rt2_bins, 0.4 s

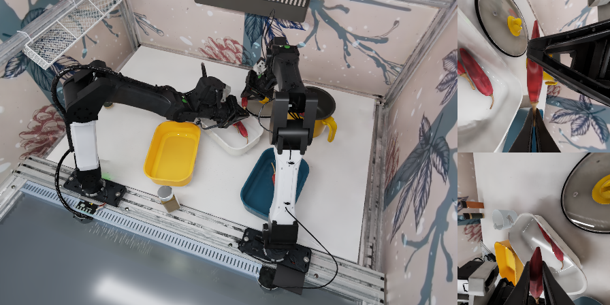R 436 -71 151, 4 59 -81, 21 -80 -57, 19. L 360 -93 142, 56 -66 -49, 14 -51 85, 4. Camera -252 -246 842, 53 18 -83, 33 -94 0

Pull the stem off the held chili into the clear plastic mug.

0 128 128 129 128 128 128 209 127 128 129 127 128 128 252
